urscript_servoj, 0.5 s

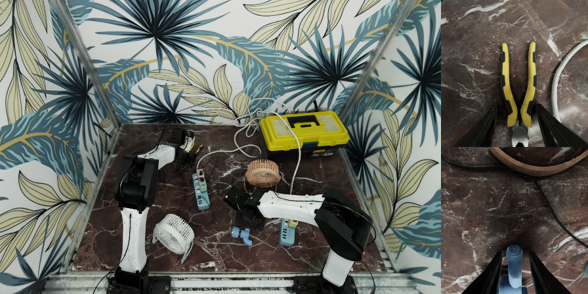R joints 52 104 61 -43 11 66, 215 -69 16, 17 -5 -99, -23 -97 1, 40. L joints -11 128 89 -21 4 10, 517 192 14, 46 -18 -87, -37 -93 0, 59. Camera -109 59 889, 62 -2 -78, -1 -100 2
servoj([0.9077, 1.8161, 1.0581, -0.7514, 0.1886, 1.1450]) # right
rq_move(139) # right
servoj([-0.1995, 2.2262, 1.5600, -0.3734, 0.0695, 0.1686]) # left
rq_move(86) # left

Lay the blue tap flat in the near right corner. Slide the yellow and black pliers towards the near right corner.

servoj([0.9060, 1.8058, 1.0556, -0.7524, 0.1860, 1.1434]) # right
rq_move(255) # right
servoj([-0.1977, 2.2291, 1.5649, -0.3868, 0.0787, 0.1648]) # left
rq_move(255) # left
